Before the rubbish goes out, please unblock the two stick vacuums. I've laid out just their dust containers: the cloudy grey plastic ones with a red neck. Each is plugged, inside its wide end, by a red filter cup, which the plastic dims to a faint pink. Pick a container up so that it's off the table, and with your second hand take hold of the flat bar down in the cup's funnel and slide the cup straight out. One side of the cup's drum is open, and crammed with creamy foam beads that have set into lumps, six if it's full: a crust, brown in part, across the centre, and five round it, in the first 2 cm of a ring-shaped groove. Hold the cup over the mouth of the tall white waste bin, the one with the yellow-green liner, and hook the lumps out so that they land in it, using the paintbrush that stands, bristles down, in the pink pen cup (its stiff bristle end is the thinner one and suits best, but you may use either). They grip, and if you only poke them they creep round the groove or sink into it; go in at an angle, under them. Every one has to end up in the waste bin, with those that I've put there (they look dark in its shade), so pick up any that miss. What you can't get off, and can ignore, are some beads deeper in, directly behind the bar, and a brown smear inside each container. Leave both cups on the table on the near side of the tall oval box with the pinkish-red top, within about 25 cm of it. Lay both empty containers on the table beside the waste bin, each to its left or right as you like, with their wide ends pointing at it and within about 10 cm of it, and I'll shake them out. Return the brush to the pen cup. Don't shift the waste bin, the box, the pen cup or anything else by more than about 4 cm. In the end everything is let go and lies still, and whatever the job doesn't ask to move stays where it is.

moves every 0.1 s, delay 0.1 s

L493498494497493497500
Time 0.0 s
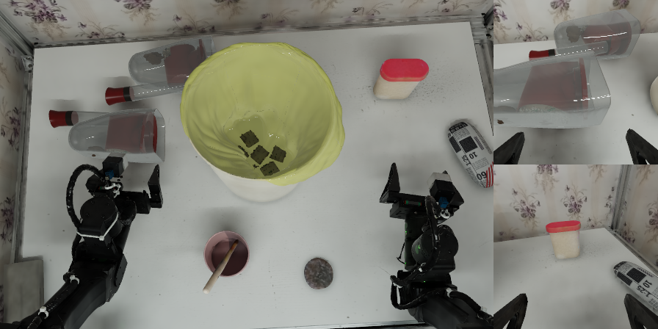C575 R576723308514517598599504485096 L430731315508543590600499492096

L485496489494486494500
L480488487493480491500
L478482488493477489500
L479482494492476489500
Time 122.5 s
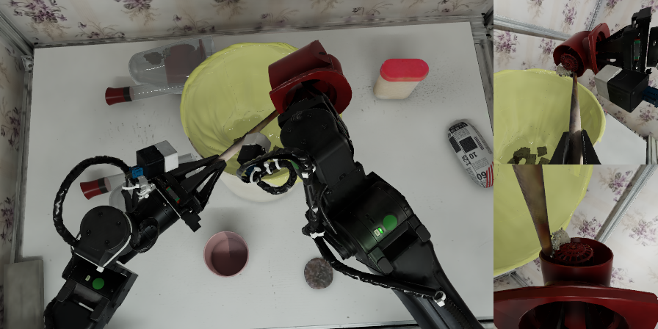C575 R513653321493546588450422537019 L482665297576504564561465429010

R487499492500497500490 L499499502500498500491
R491498493500498500490 L498500502
R493498494 L498501503
R494498495500498500490 L499501502
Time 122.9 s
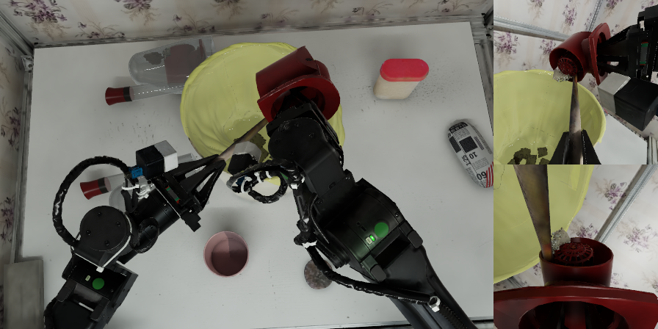C575 R510653319490546588449422535019 L482664298576504565562465429010

R495498496 L499501502
R495498496 L499502502499498500491
R494499496 L498502503
R495499496 L498502503
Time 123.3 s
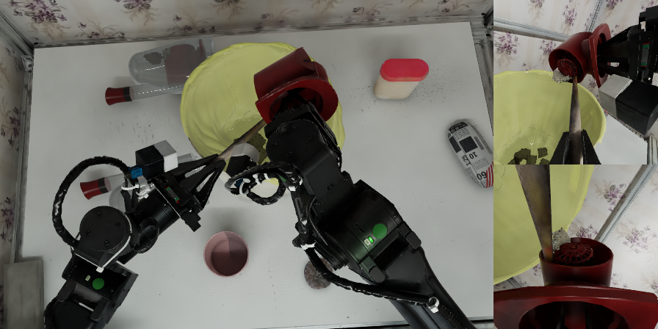C575 R509653318490546588448422535019 L482664298576504565562465429010

R496498497 L497503504498497501491
R498499498 L498504503498497501491
R499498498 L497505504498497501491
R500498499 L497505504498497501491
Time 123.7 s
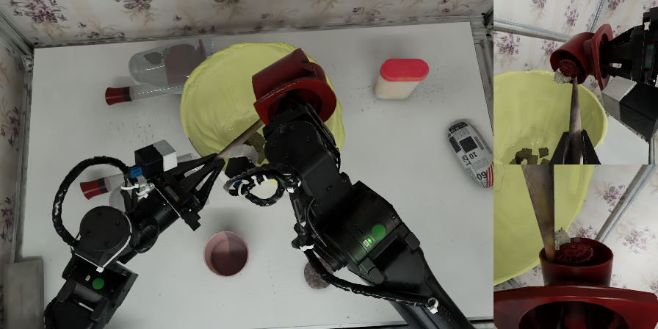C575 R509653318490546588448422535019 L481664298575504566563465430010

L497505504498497501491
R501498499 L497506504497496501491
R501498500500500500490 L496506505497496501491
R502499500 L495506505497496501491
R502499500 L495506505497495502491
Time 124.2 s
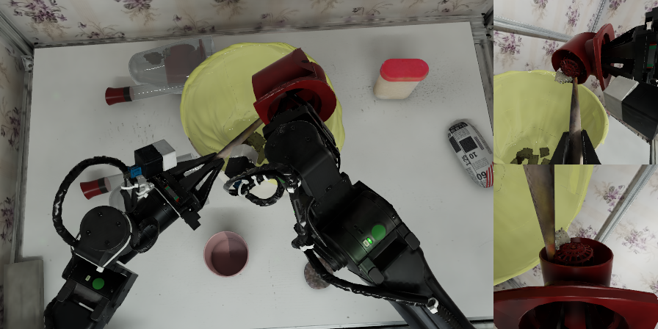C575 R509653318489546588448422535019 L481664298575504566563465431010

R503499500500501500490 L495507505497495502491
R504499501 L495507506497495502491
R506499502 L494507507497495502491
R507499502 L494508506497495502491
R509499503500502500490 L495508506496495502491
R511499504 L495508506496495502491
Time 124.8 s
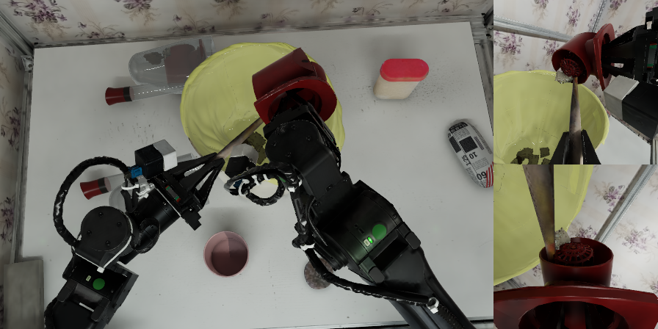C575 R509653318489546588449422535019 L481665298574505567564465431010

R513499505500504500490 L495509505496496502491
R514499505500504500490 L497507504497497502491
R514499505500504500490 L497506503497497501491
R515499505500504500490 L498505502498498501491
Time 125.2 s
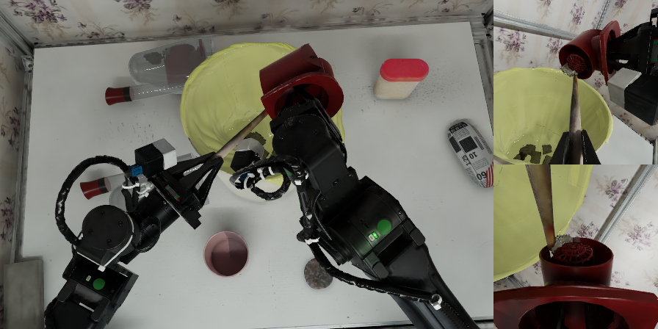C575 R512653320492546588450422536019 L481666299573506568566465433010

R514499504500504500490 L498505502498498501491
R513499504500503500490 L498505502497499501491
R512499503499503500490 L498506501497499501491
R512499503500503500490 L499505501
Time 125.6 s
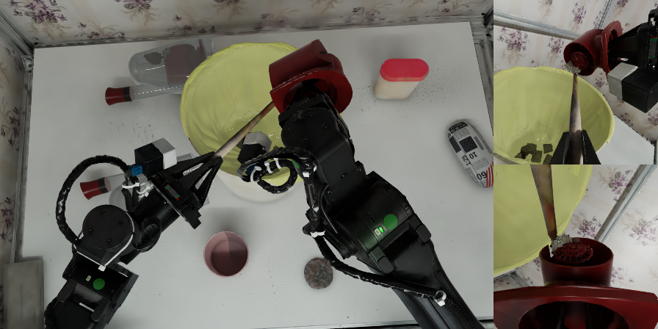C575 R515653322494546589451422538019 L480667299572508569566464434010

R511499503 L499503501
R508499501 L499502501
R506499500
R503499499
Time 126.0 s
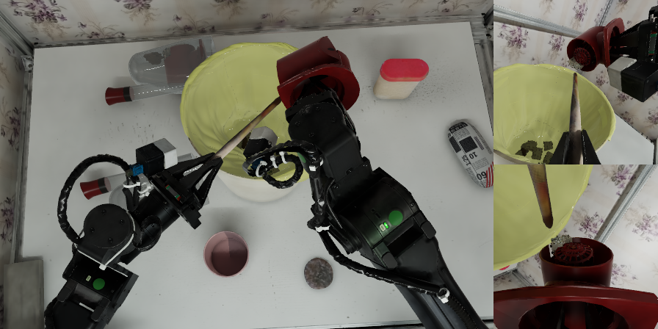C575 R517653323496546589451422539019 L480667299572509569567464435010

R503498499
R503499500
R503499500
R502499499
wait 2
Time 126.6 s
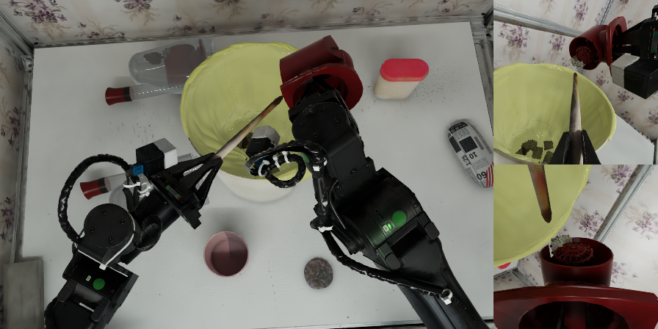C575 R518652323496546589452421539019 L480668299572509569567464435010

hold
R499502500
R499502500
hold
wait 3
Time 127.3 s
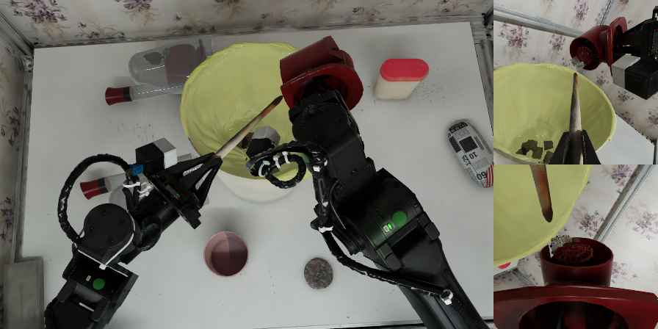C575 R518653323496546589452421539019 L480668299572509569567464435010

R497496502503496502490 L499498500495499495491
R495493505507492504490 L497495499491499490491
R498492504510489505490 L496493498487498485491
R501487503513488506490 L496490497485498482491
R503484500515487507490 L499488493485498481491
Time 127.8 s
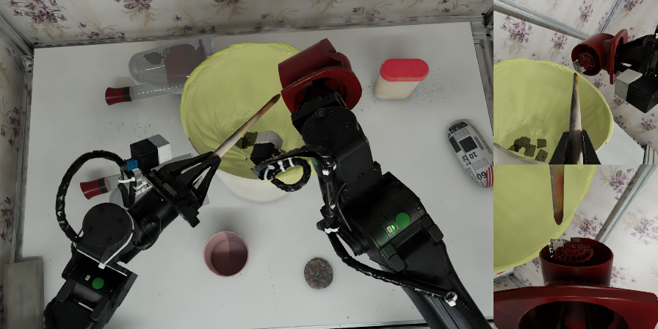C575 R519655323490544589450420534019 L479668300571509569564452440010

R501482499517487507490 L499486490485498480491
R500484498515488505490 L501486487489498482491
R498486499513491504490 L503488487492499486491
R498489500511493503490 L505492487494500489491
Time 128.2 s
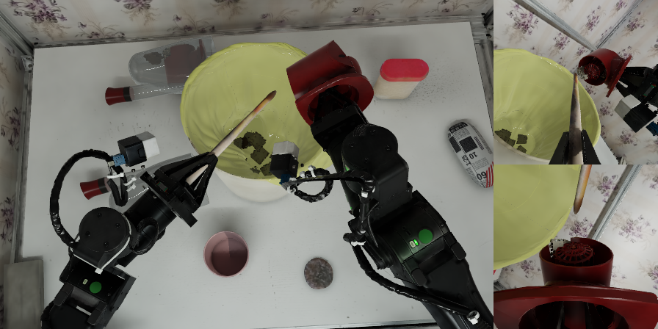C575 R522655321480535592451415521019 L479665299570507571556434451010

R499492499509494502490 L505496489495500492491
R501494499508495502490 L504497489496500493491
R502493498507496502490 L504496488497501493491
R502493498507496502490 L503497489498501494491
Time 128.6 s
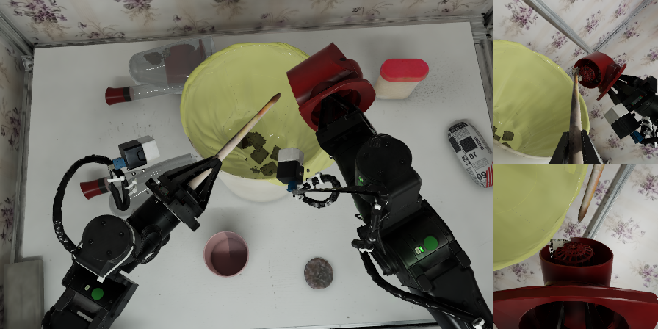C575 R523656320475530592451414514019 L480664297570506571551427455010

R500492500505497502490 L502497491499501495491
R499491501504498502490 L501497492500501497491
R498491502504499502490 L501497493
R498492502503499502490 L501497493
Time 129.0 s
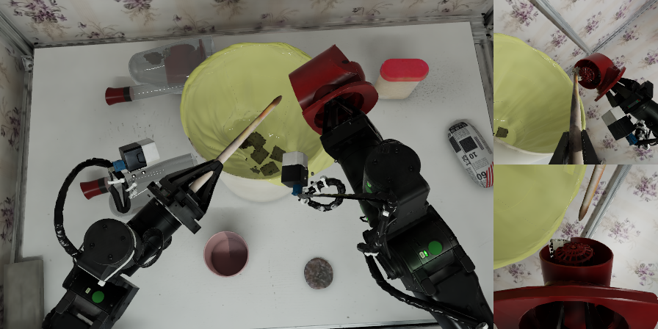C575 R524656319473527592451413511019 L480664296570505571549424458010

R498493502503499501490 L501497493
R499494502 L501497494
R499495502 L501497497
R500496501 L501498499
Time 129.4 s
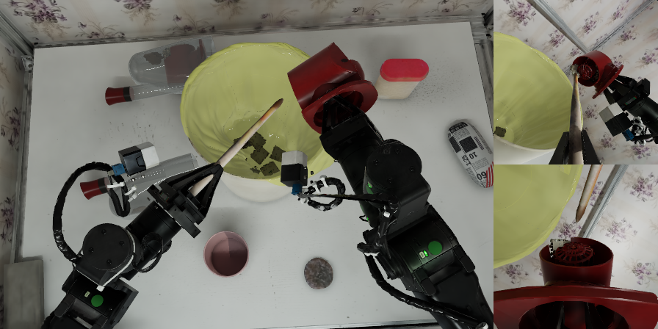C575 R523655320471525593452413509019 L481663295571503570547424456010

R500498501
hold
hold
hold
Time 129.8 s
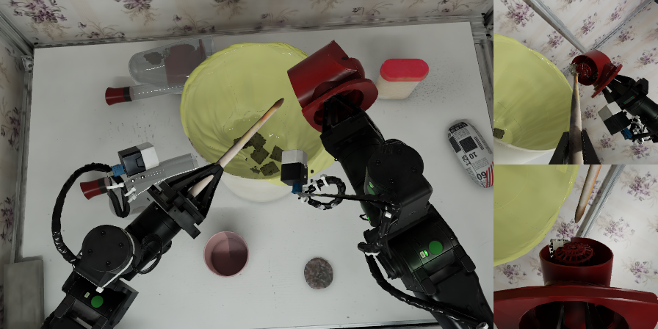C575 R523654320471524593452413508019 L481663295571503570547424456010

hold
R494501498500499500490 L501501500
R488501495500497500490 L501502499
R483500493500496500490 L500501500
R480501492499495500490
R479501491499495500490
R482501492499496500490 L498500502501499500491
